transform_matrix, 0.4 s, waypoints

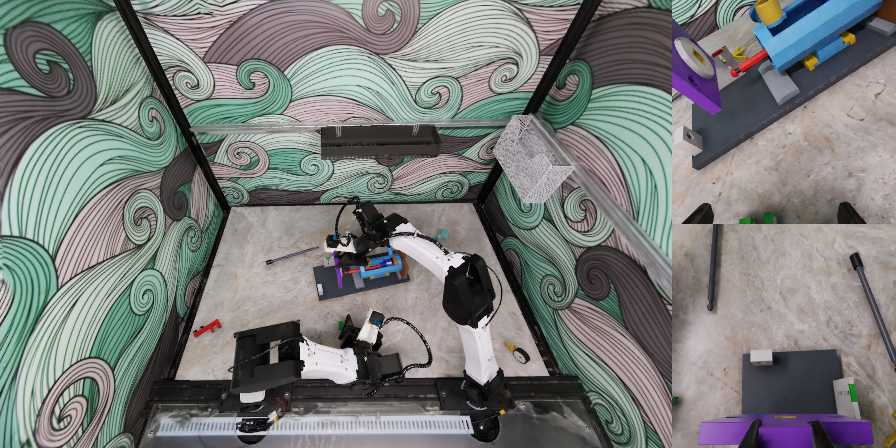R 349 68 157, -9 70 -70, 99 16 3, 26. L 184 8 77, 91 -1 -41, -18 -91 -38, 71. Camera -114 61 905, 64 1 -77, -1 -100 -2
right matrix: -0.138 0.986 -0.091 0.349 0.691 0.161 0.704 0.068 0.709 0.034 -0.704 0.157; gripper: 0.026
left matrix: 0.367 -0.179 0.913 0.184 -0.421 -0.907 -0.009 0.008 0.829 -0.381 -0.409 0.077; gripper: 0.071

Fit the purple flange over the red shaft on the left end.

right matrix: -0.147 0.979 -0.140 0.353 0.660 0.202 0.724 0.070 0.737 0.014 -0.676 0.128; gripper: 0.000
left matrix: 0.380 -0.187 0.906 0.178 -0.291 -0.954 -0.075 0.009 0.878 -0.235 -0.417 0.074; gripper: 0.070
